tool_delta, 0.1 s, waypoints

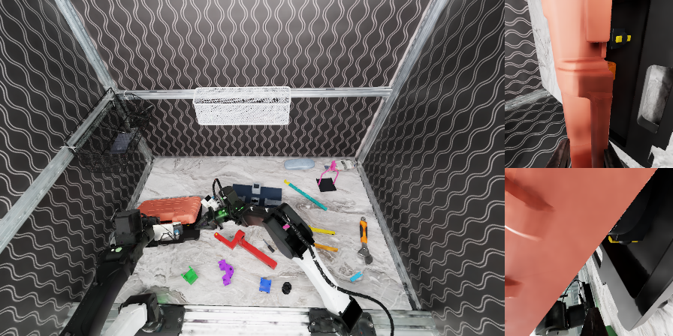R -242 805 394, -92 24 -31, 23 97 8, 0. L -372 729 371, -5 67 74, 4 74 -67, 29. Camera 870, -2 75 66, 100 3 0

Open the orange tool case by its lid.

R500508502500500501500 L501483497506501501499
